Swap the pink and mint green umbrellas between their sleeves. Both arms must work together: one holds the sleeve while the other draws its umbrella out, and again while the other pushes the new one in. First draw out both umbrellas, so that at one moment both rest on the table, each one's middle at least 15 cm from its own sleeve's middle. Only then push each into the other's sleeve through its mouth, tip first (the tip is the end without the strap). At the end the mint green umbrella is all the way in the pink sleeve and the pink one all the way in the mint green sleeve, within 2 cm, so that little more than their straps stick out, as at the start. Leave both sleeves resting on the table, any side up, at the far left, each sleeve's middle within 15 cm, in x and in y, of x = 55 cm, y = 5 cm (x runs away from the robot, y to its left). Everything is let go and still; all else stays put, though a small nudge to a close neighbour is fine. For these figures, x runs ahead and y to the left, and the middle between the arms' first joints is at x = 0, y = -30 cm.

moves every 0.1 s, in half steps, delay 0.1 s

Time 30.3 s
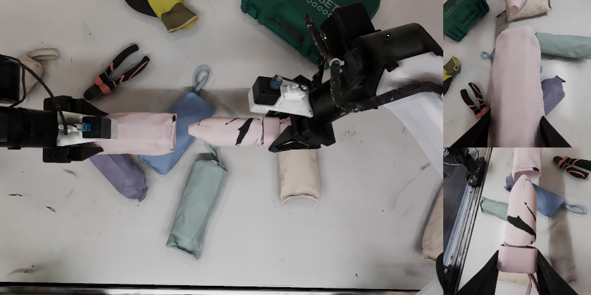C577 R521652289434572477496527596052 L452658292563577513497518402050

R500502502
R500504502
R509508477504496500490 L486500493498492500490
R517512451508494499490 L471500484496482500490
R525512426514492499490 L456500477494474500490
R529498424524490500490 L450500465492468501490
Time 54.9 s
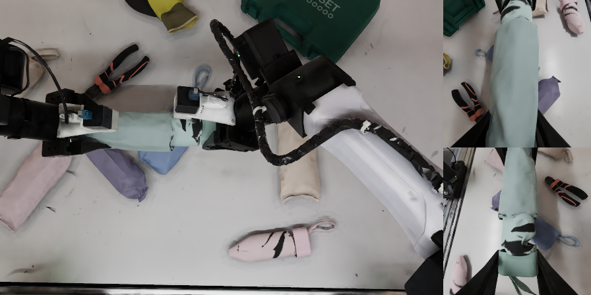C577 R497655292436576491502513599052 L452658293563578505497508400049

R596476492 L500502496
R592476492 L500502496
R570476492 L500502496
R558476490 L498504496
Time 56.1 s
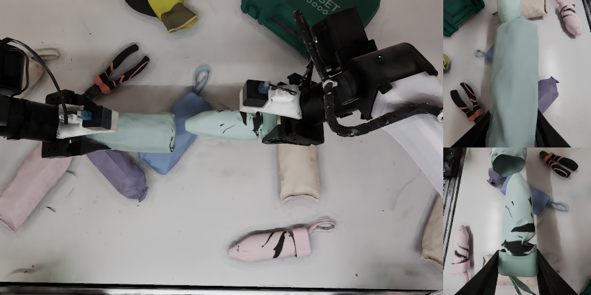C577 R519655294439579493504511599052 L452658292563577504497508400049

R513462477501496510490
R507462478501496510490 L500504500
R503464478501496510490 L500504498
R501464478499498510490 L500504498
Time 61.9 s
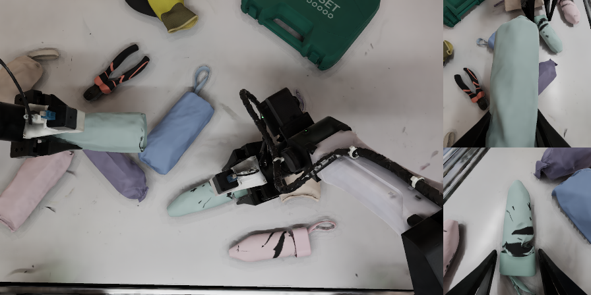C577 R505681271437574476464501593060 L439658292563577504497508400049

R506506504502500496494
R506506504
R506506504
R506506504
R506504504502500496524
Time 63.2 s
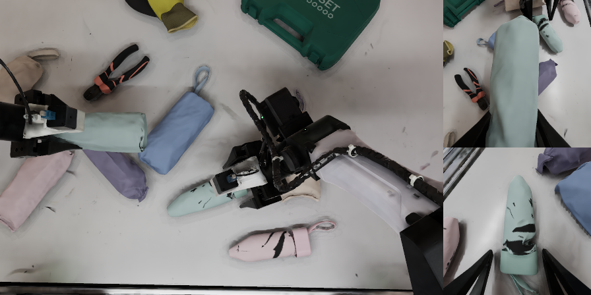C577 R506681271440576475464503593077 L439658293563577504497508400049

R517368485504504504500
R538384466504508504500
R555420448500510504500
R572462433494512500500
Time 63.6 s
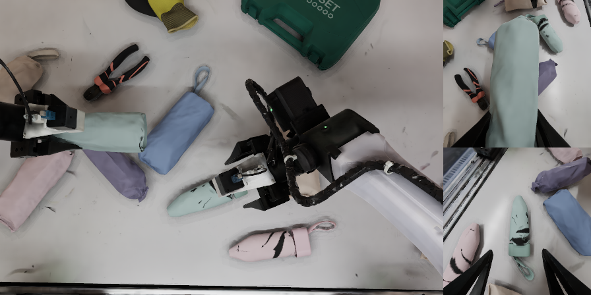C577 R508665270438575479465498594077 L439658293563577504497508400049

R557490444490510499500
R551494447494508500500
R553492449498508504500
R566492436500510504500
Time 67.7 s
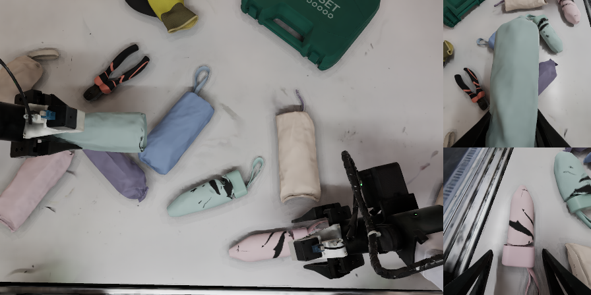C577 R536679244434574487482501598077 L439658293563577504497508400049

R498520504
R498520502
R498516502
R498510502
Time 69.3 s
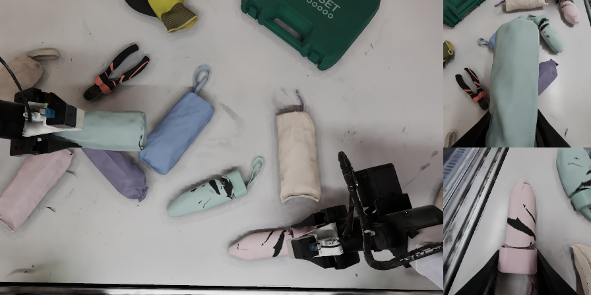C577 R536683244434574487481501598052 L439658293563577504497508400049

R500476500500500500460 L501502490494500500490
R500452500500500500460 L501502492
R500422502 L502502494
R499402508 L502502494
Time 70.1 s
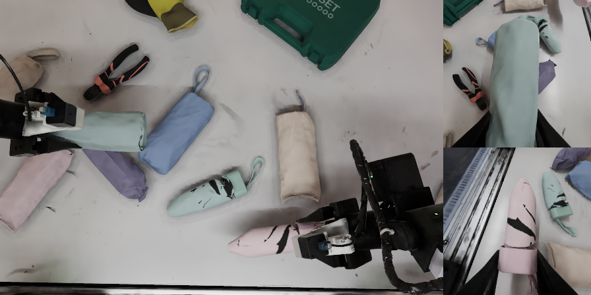C577 R535665248434574489481498598052 L439658293563577502497505400049

R467446548490506501490
R462466559490508503490
R456478567492508502490
R451478577496508504490
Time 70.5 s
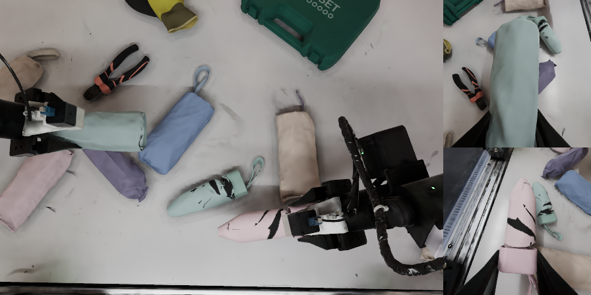C577 R531661254434574486483503598052 L439658293563577502498505400049

R446474590500508506490
R446472592502508508490
R444474592503510510490
R444472590503510510490
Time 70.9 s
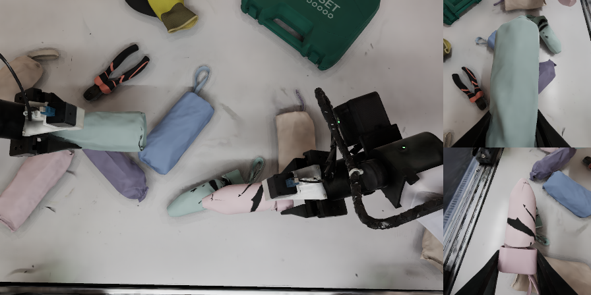C577 R524660266434574485486507599052 L439658293563578502498505400049

R441470588503508510490
R441470588503506512490
R445470578503506512490
R452472567503506512490
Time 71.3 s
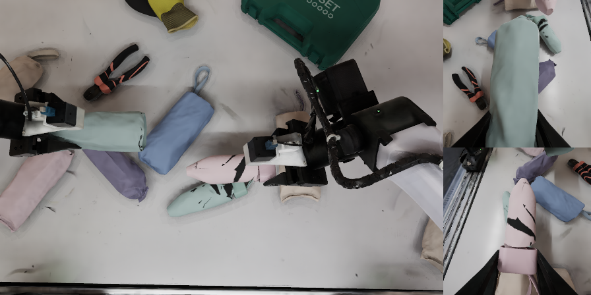C577 R517660279433573486490509599052 L439658293563578502498505400049

R455470555503504512490
R463470544503504512490
R464470538503502512490
R468470532503502512490
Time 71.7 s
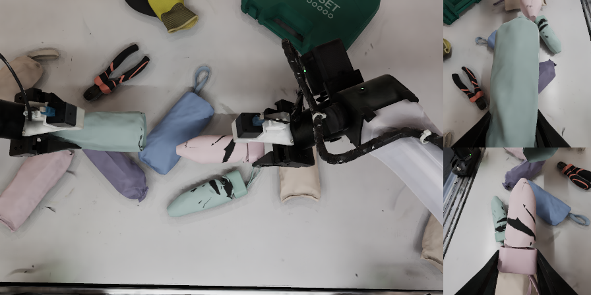C577 R514660286433573488493510599052 L439658293563578502498505400049

R468470530503500512490
R470472528503500510490
R470472526503500510490
R472472526503500510490
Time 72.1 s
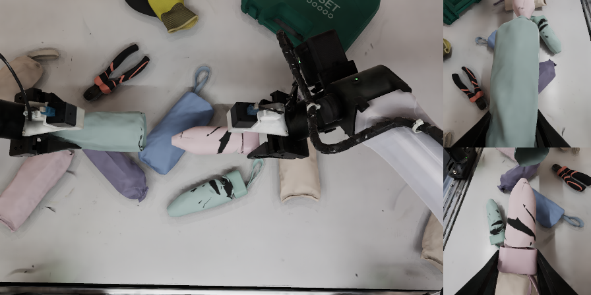C577 R512660289432573488493510599052 L439658293563578502498505400049

R473472524503500510490
R475474520503500510490
R479474513503500510490
R481474509503498510490
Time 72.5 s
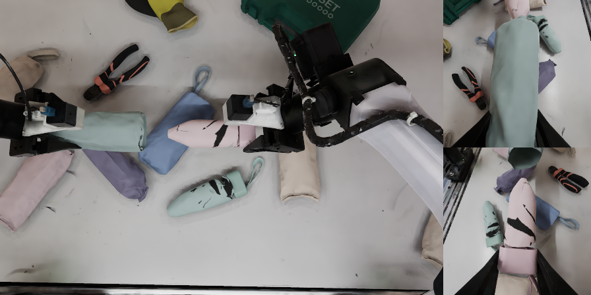C577 R510659291432572489494510599052 L439658293563578502498505400049

R481474509503498510490
R481474509503498510490
R481474509505498510490
R484478507503498510490
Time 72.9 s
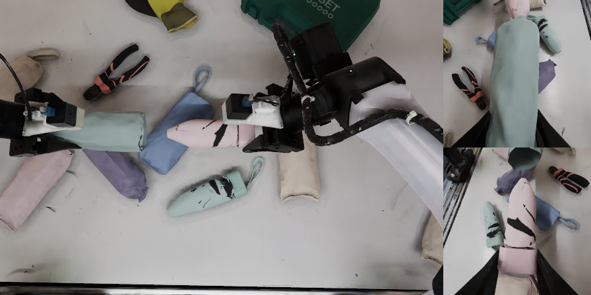C577 R510659291432572488494510599052 L439658293563578502498505400049

R490484505502498508490
R494490504
R498496504
R500498504
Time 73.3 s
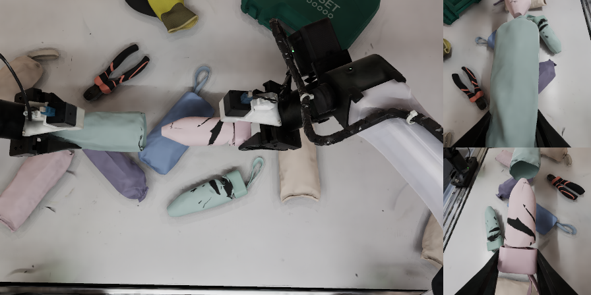C577 R508656292429569488493510599052 L439658293563578502498505400049

R500500504
R500500504
R500500504
hold
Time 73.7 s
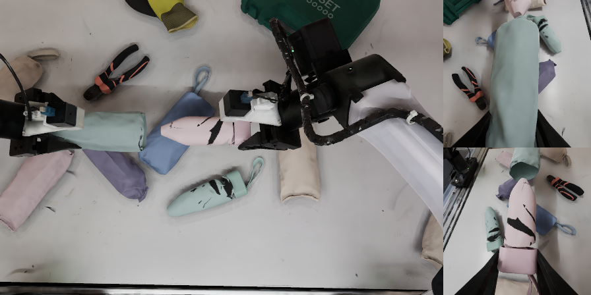C577 R508656292429569488493509599052 L439658293563578502498505400049

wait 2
R488500503
R472502504
R460502503
R458504501
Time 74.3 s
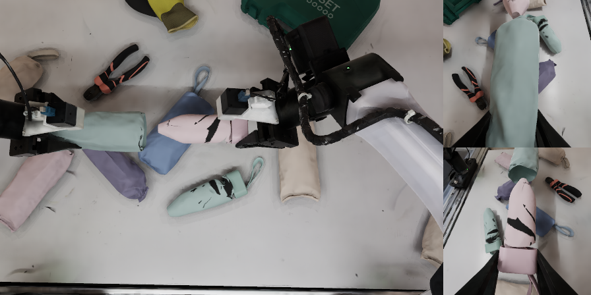C577 R505656292428569488492508599052 L439658293563578502498505400049

R466506500
R480506505
R486506507
R486506507
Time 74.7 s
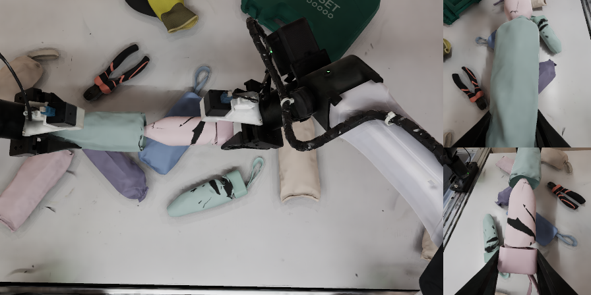C577 R501656292428568487491509599052 L439658293563578502498505400049

R482506505
R480506503502502498490
R482508505
R486508505
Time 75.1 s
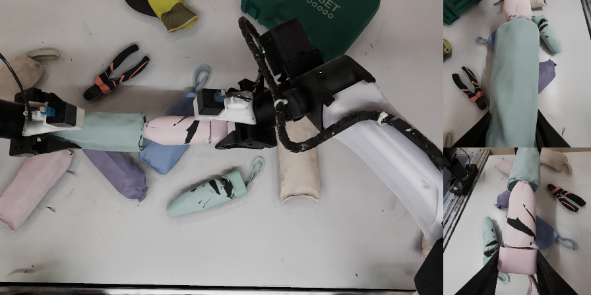C577 R497656292427568487491509599052 L439658293563578502498505400049

R492506506
R496506506
R498506506504502496490
R498506506504502496490
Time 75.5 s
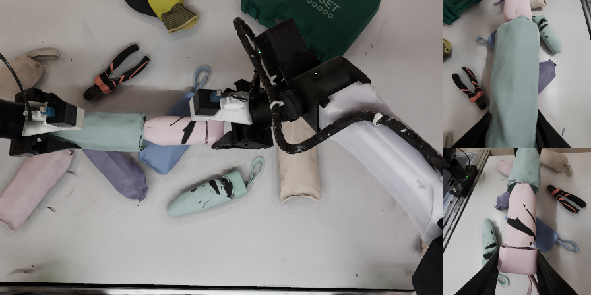C577 R497656292427567487491509599052 L439658293563578502498505400049

R500506506
R500506506
R502506504
R502504504
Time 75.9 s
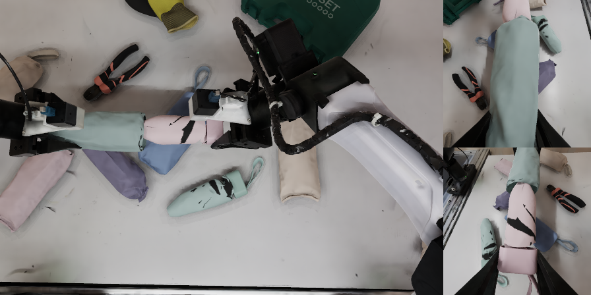C577 R496656293428568488492508599052 L439658293563578502498505400049

hold
hold
hold
hold
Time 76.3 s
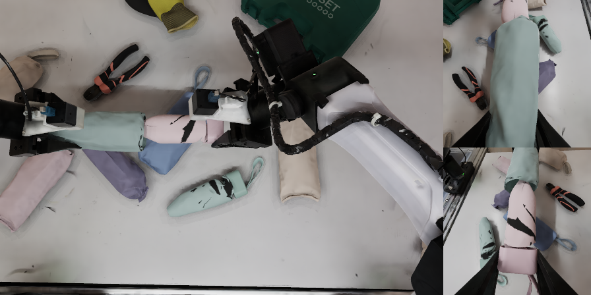C577 R497657293429569489492508599052 L439658293563578502498505400049

hold
R496502498
R494502496
R490502497
R488502497
R488502499
R488502501
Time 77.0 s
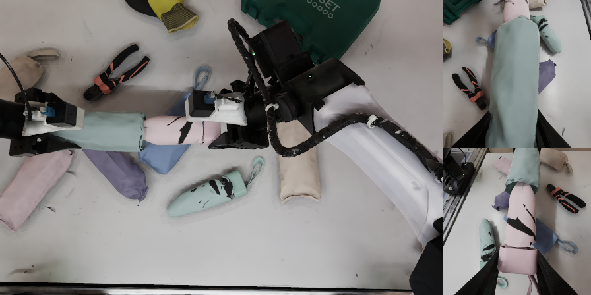C577 R495657292429569488492508599052 L439658293563578502498505400049

R486500503
R486498503
R486498503
R486500503
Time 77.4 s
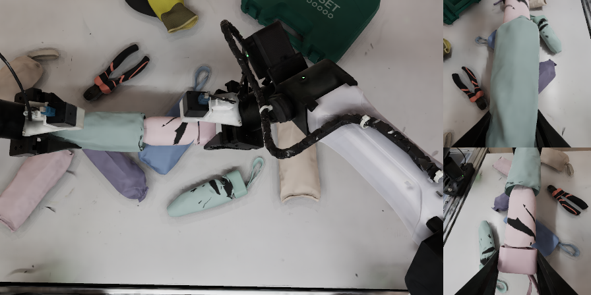C577 R493657292429569488492508599052 L439658293563578502498505400049

R490500503
R496500502
hold
hold
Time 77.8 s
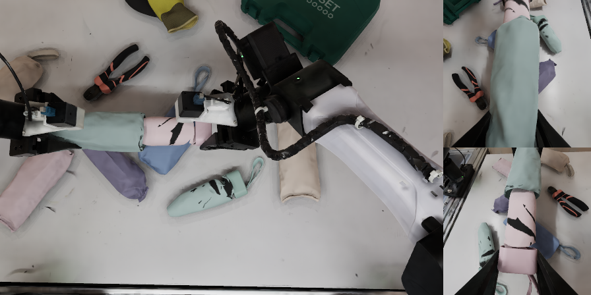C577 R492657292429569488492508599052 L439658293563578502498505400049

hold
R486498503
R472498502
R456498503
R450498503
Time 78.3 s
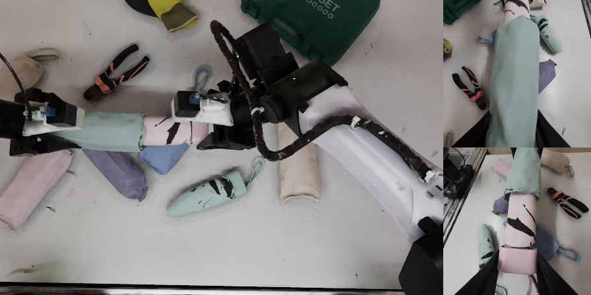C577 R488657292429569488492508599052 L439658293563578502498505400049

R450498503
R448496503500500500490
R444496502 L504496500
R444494502 L504496498
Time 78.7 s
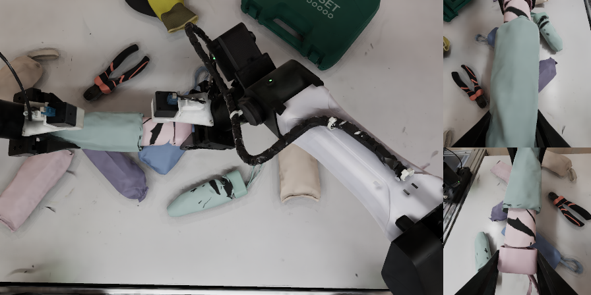C577 R481657293430570488492508599052 L438659293561579503498505400049

R444494498500502500490 L508496498
R442492498 L508494498
R444494498500502498490 L508494498
R452494497 L508494498
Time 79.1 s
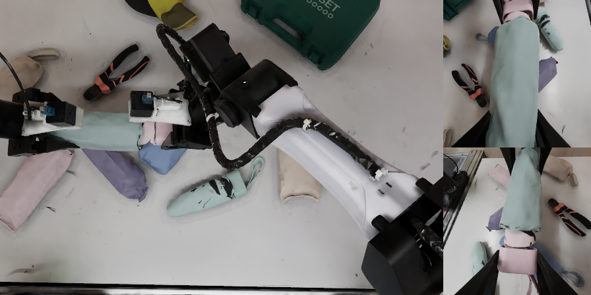C577 R473657292431571489492508599052 L438659293561579503498504400049

R462496498 L506496498
R476498500 L506496498
R478498499 L506496500
R478498499 L504496500
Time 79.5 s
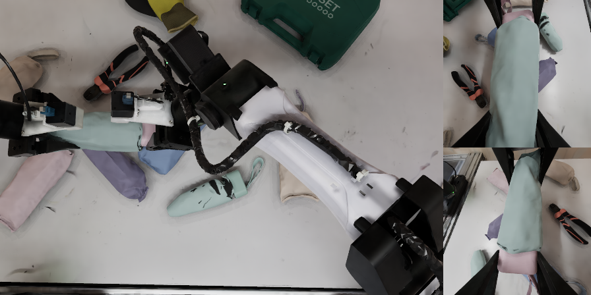C577 R469656292431572489493509599052 L438658293562578502498504400049

R476498502502500500490 L504496500
R476500502 L504498500
R474500502
R478500501
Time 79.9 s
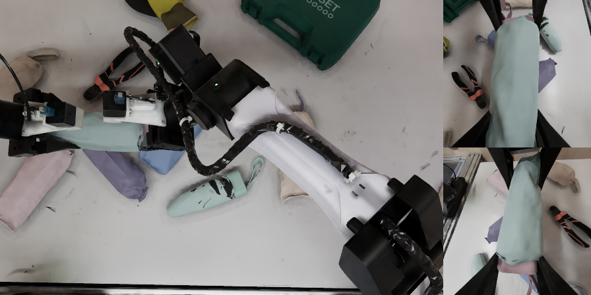C577 R466656292432572488494510599052 L438658293562578502498504400049

R484502501
R490502503
R492502502
R492502502
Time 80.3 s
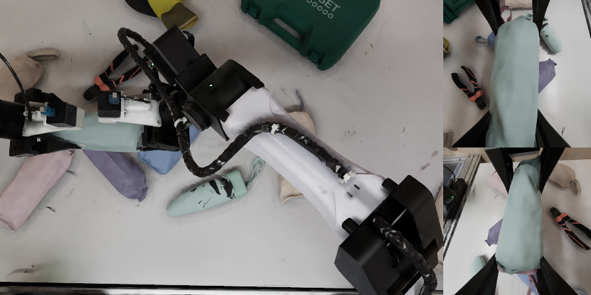C577 R465656292432572489494510599052 L439658293563578502498504400049

R492502502
R492502502
R494502502
R494502502
R496502502
R496502502
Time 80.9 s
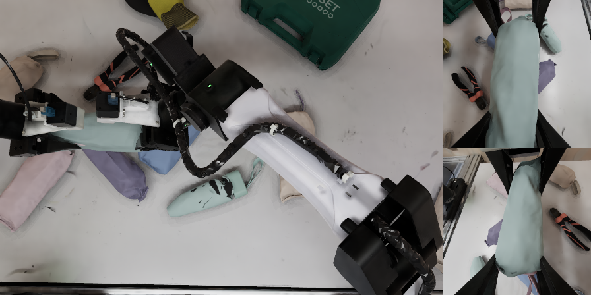C577 R464656292431572489494509599052 L439658293563578502498505400049

hold
hold
hold
hold
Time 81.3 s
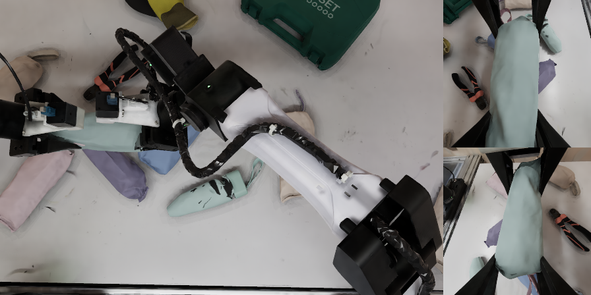C577 R464656292431572489493509599052 L439658293563578502498505400049

hold
R500502502500500498514
R502502500
hold
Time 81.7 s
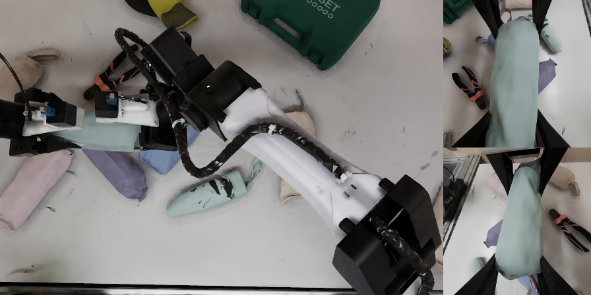C577 R463655292430571490493508599058 L439658293563578502498505400049

R512508495496502494489
R518510495494502492488 L494502500
R516508497496502492493 L494502500
R516508497496504492500 L496502498
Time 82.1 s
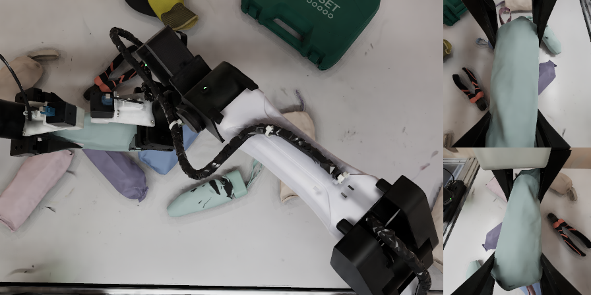C577 R462655292430570490492506599056 L439658293564577502498505400049

R514508495496502492500 L496502498
R514508495496502494500 L496502498
R512508495496502494522 L496502500
R510506495498502494522 L496500500
R506502498498502498512 L496500502
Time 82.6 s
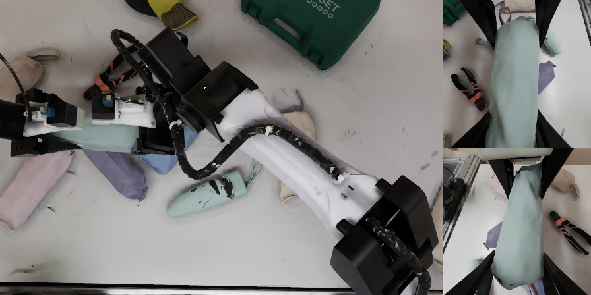C577 R463656291432573489493509599077 L439658292564577501498504400049

L496500502
R496494502 L496502502
R496494502 L496500502
R518488505 L496500504
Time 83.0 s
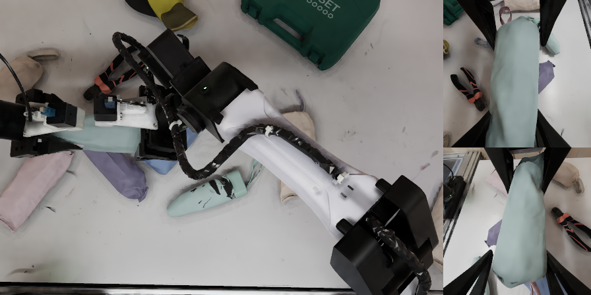C577 R464657291433573488493509599077 L439658292564577501498504400049

R543482507 L498500504
R568476504502498504500 L480500503
R580456503506494508500 L462500504
R574446495509490511500 L452498505
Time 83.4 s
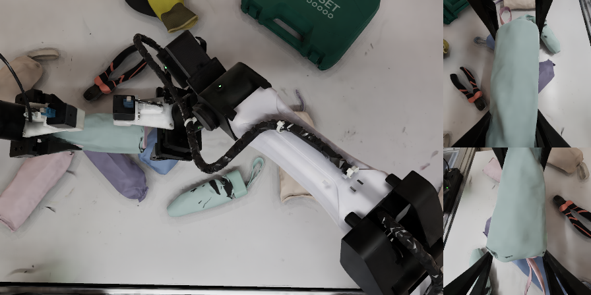C577 R474660292435575489496511599077 L438658292563578502497504400049

R571458476509482509500 L437500522500494500490
R569478456506476508500 L432500536498488500490
R567492446504474506500 L431500544498484500490
R566498440504472506500 L441500554498476500490
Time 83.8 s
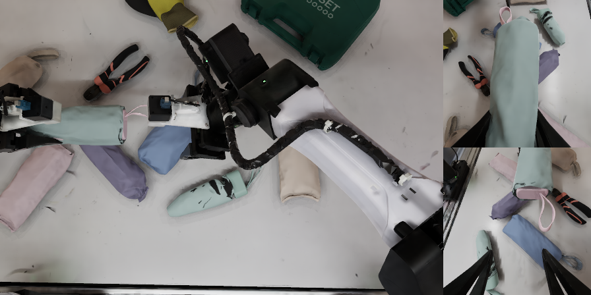C577 R485658290435575488491508599077 L428658296563578505502505400049

R562498438508470507500 L456500559496472500490
R560496436508468507500 L466500564496470498490
R558500436508466507500 L465500576496464500490
R558502436508466507500 L461502583498460500490
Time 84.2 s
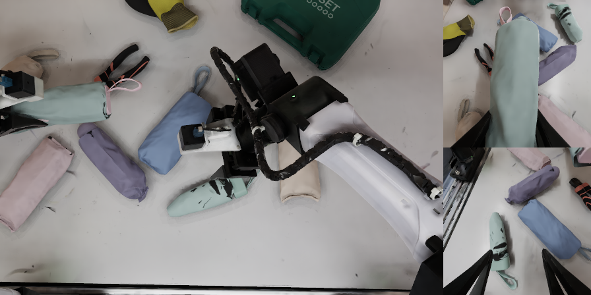C577 R497661281437575481478506597077 L421658306561578512515504401049

R556506438508468507500 L459500583498460500490
R541514449504474508500 L456500589498458500490
R524518464504480508500 L452502595498456500490
R510518475502486508500 L457502585500460500490
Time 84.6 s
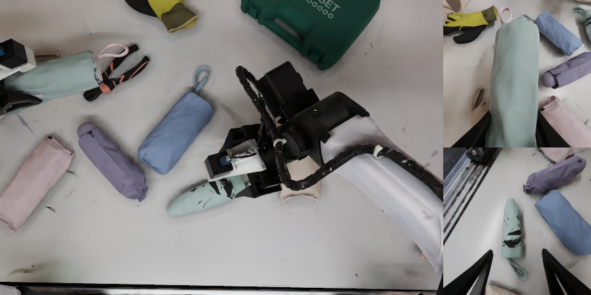C577 R505666274440576477467503595077 L417659316558579520531502405049

R503506486502490508500 L455502587500458500490
R498494494503494510500 L454500591500456500490
R496488496501496508500 L456498589502460502490
R496488494499498508500 L452496593504458502490
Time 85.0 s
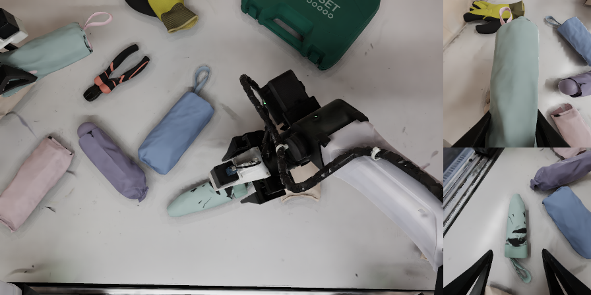C577 R506668273440576476464501593077 L411660328553580529549499413049

R496488492496498506500 L450496595504456502490
R496488492496498506500 L452496591504460502490
R498488494498498506500 L450496597504458504490
R500490494 L448496599504456504490
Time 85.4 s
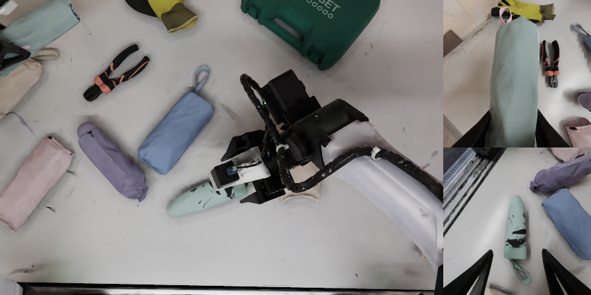C577 R506668272439575475463501593077 L407660337548581535562497422049

R500492496 L454494591506460504490
R500494496 L454494595506458504490
R502498496 L452494597506458504490
L454492593508460503490
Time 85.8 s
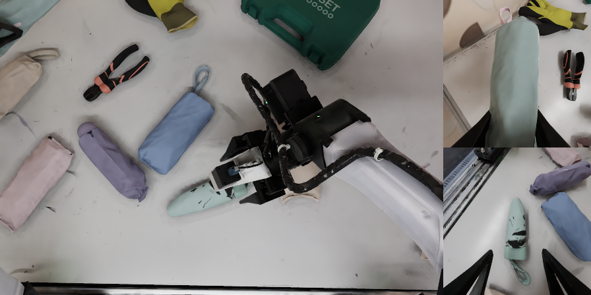C577 R505667272437574475463500593077 L400661349539582542576497435049

L461516583506464502490
L466540572504466502490
L468548570504470502490
L475554556506478504490
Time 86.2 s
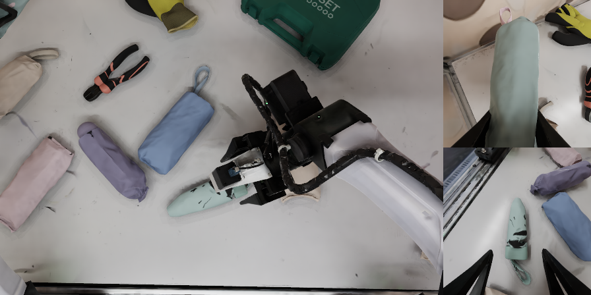C577 R506667272438574474463500593077 L395665358532582546585496448049

L479544545510486505490
L484530539514490507490
L486524539518494507490
L486522537516494507490
